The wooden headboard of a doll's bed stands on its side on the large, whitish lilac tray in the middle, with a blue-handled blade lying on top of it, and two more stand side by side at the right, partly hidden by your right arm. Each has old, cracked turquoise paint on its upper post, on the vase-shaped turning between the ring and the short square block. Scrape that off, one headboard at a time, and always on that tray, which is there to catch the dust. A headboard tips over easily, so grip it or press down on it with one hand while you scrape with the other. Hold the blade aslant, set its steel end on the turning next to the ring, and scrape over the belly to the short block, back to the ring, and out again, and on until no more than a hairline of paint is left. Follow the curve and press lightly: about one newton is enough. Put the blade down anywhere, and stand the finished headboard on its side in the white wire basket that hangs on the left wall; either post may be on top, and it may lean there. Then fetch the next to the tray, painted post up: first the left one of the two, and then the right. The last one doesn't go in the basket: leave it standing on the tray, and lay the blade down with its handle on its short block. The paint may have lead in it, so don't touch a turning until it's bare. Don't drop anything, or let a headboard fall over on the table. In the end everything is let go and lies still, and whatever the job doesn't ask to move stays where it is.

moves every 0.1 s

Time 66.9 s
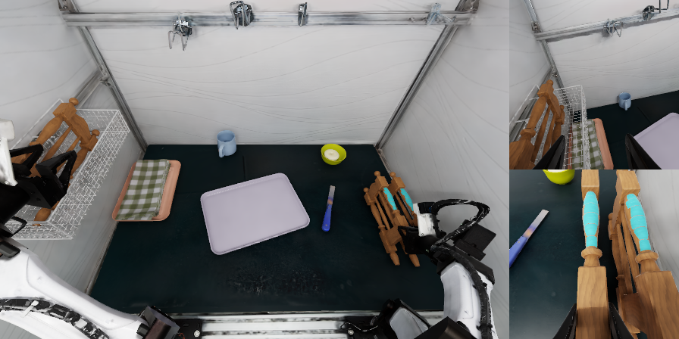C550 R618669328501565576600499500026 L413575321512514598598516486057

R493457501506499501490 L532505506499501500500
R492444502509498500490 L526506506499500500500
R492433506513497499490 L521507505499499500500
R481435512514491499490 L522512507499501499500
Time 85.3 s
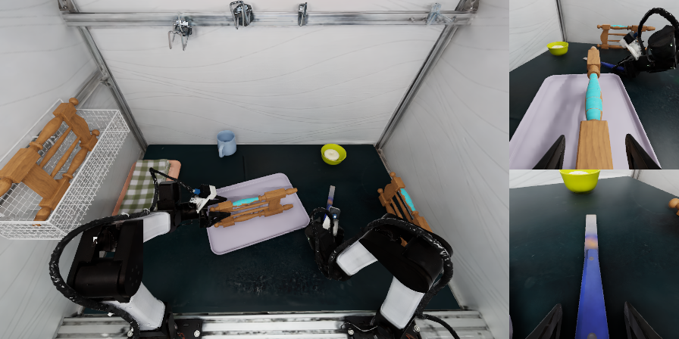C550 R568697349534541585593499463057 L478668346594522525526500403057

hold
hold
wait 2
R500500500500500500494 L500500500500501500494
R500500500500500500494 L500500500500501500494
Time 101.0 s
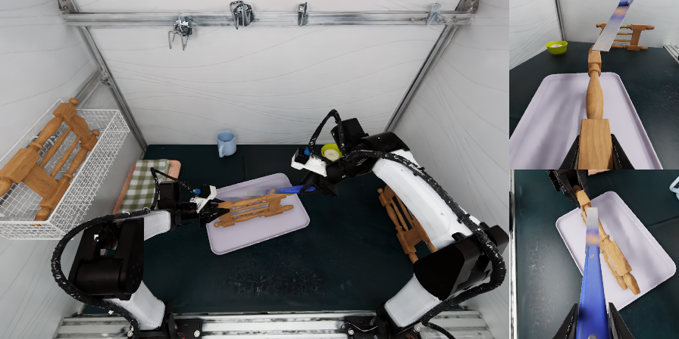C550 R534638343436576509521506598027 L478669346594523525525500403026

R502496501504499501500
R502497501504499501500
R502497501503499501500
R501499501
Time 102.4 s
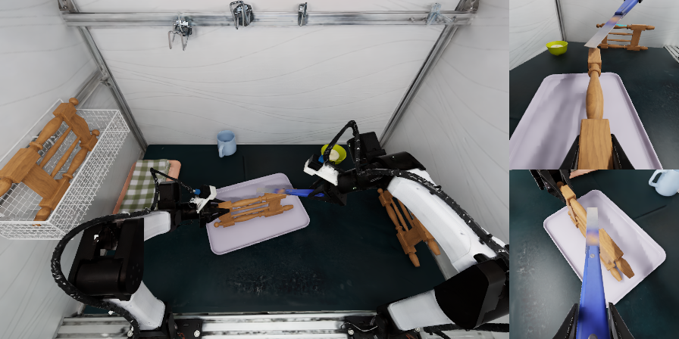C550 R542643342434571523536502593027 L478669346594522525525500403026

R526508525509525507490
R526508527509526507490
R527508527509526506490
R527507526510526506490
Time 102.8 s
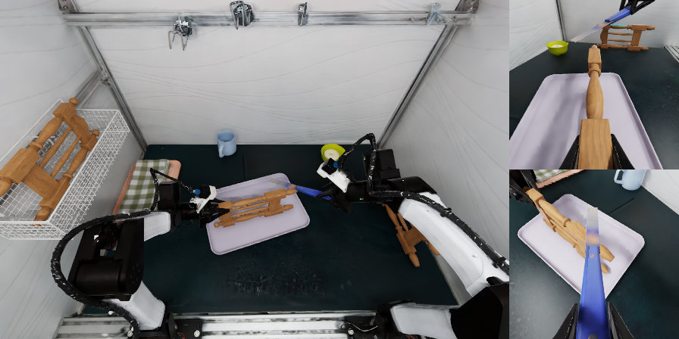C550 R550649345436565542556501583027 L478669346594522525526500403026

R527504527510526506490
R528504527510526506490 L500486500500500499490
R528503527510525505490 L500472500501500498490
R526503525509523505490 L500458499501500497490
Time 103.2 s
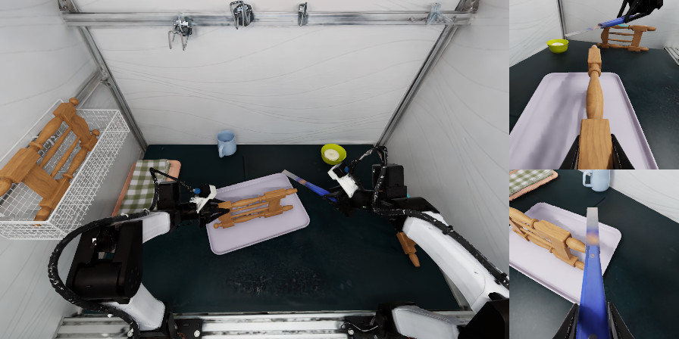C550 R558654349444559558572501569027 L478668345594524526528496404026

R524502524509521504490 L500445501504501496490
R522501522509519504490 L500435504508502495490
R522505521508518503490 L498427505511502495490
R522508520508518503490 L496425503513500495490
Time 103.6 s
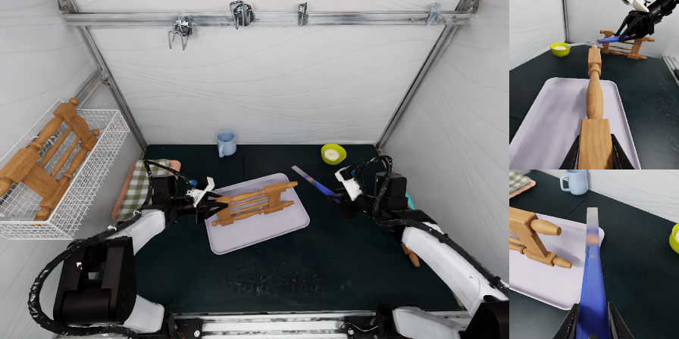C550 R563658352450555567581502558027 L478656344593524527530492405026

R523512520508518503490 L495426500512500495490
R518505518508514502490 L496441500511501495490
R516506518508512501490 L492441501512498496490
R515508518508511501490 L489439498512496497490
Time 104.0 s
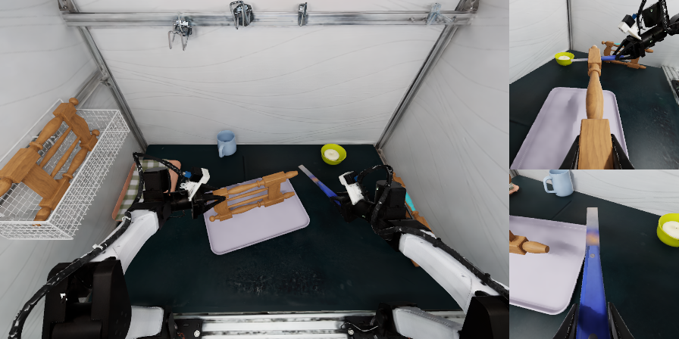C550 R566663353456551574586502551027 L476646343592522531534491406026

R516518517506511501490 L486431495514494498490
R514516515504510501490 L490438497515496498490
R512515515504508500490 L488438496515494499490
R511514515505507500490 L485440494514492500490
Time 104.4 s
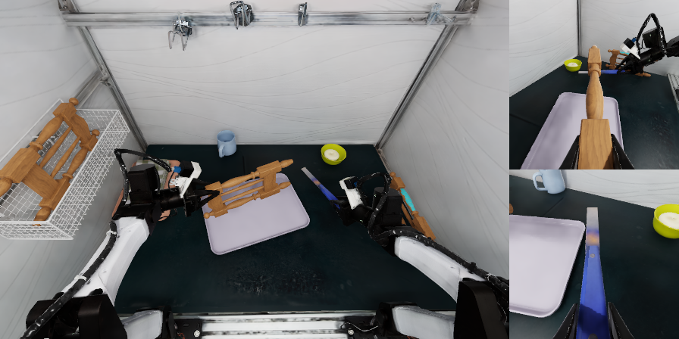C550 R569670354458550576588502547027 L473635341589521539542492409026

R511520514505506500490 L479435492514489501490
R510516512503506500490 L484440494515492501490
R509514512504505500490 L485439493516492502490
R508511513505505500490 L483441491514490502490
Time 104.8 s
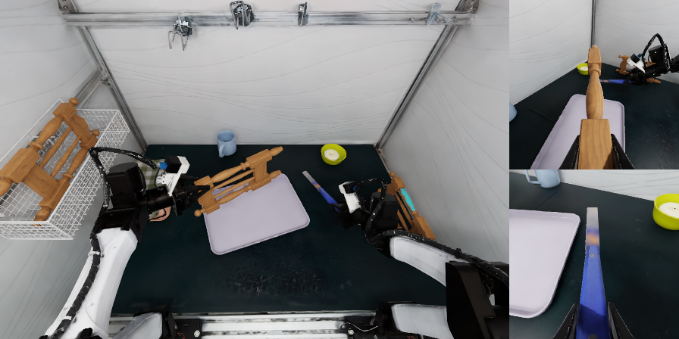C550 R570677355460550577589502545027 L467625339584521550552495415026

R508518512504505499490 L478437489514487503490
R506515509503504500490 L484442491515491503490
R507512510504504500490 L485440489516491504490
R507510511505504499490 L484441488515490504490
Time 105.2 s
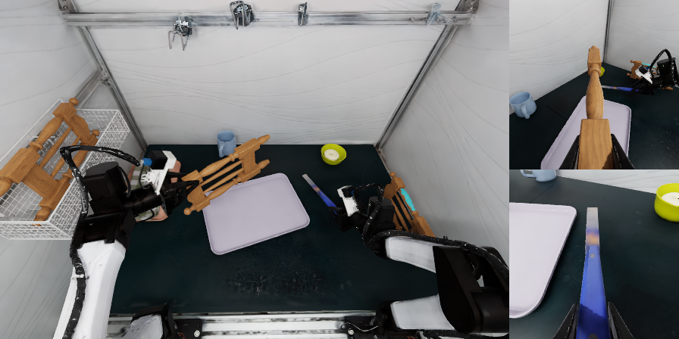C550 R571683356460550577590502545027 L462616336576521561563497423026

R507515510504504499490 L478437486514487504490
R506511508503503500490 L484442489516490505490
R506509508504503500490 L485440487516491505490
R506506509504503499490 L485441486515490505490
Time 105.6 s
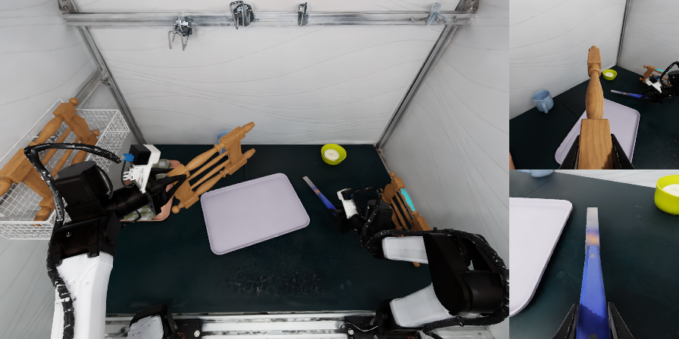C550 R572688356461550578590502544027 L456607333567521571573499432026

R505509509504502499490 L479436484514487506490
R504508507503502499490 L486442486515490507490
R504507506503502499490 L487441484516490507490
R503506506503502499490 L486443483515490507490
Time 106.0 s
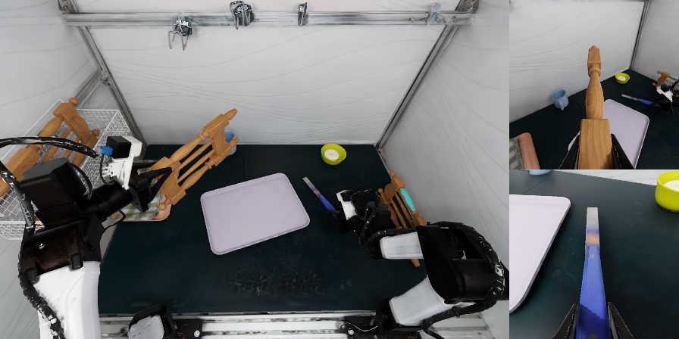C550 R572690357461549578590502544027 L450597330556521580581501442026

R503507506503502499490 L480438482514487507490
R503507505502502499490 L486443486515490508490
R503507505502502499490 L488444485515491508490
R503506505502502499490 L487446485513490507490
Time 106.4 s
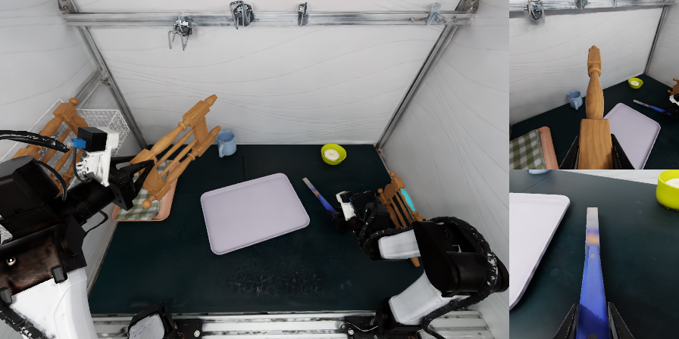C550 R572692357461548578590502544027 L444587327545520587589504454026

R503508505502502499490 L481439482513487508490
R503507504 L488445485514490509490
R503506504 L488447484514491510490
R503506505502502499490 L486450484512490509490
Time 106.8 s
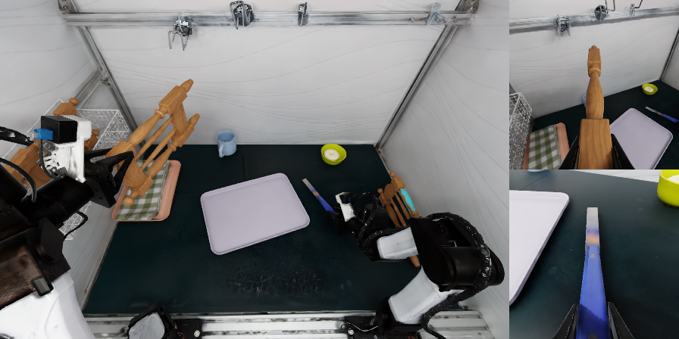C550 R572693357461548578590502544027 L438578323531518593594506467026

R503507505 L480443482512487509490
R503509504 L476442481513488511490
R503507504 L475448481512490511490
R504506504 L475454482510492511490
